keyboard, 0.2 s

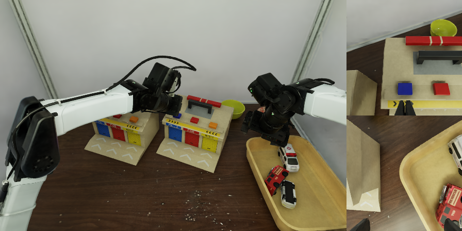R 275 496 514, 4 91 42, 90 15 -40, 80. L 3 462 636, 33 61 72, 91 -1 -41, 0. Camera 669, 0 63 78, 100 0 0

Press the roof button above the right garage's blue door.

R> d22 f8 s9 k3 e4 L> d8 r1 w13
